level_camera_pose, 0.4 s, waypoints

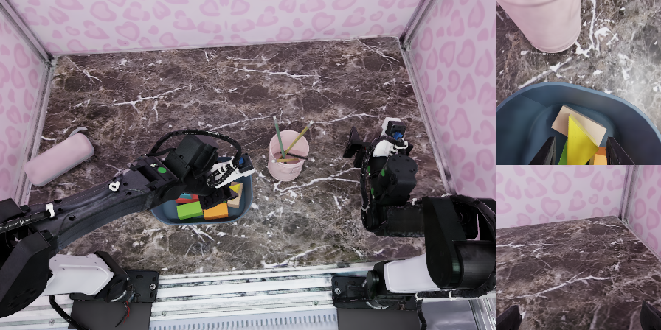R 312 741 407, 7 21 97, 100 5 -8, 94. L -43 764 272, 56 81 17, 31 -1 -95, 43. Camera 851, 0 92 40, 100 0 0
R578685352507521597600505492094 L489691318556581517531499405043

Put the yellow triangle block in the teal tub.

L487669317556581518531499405094
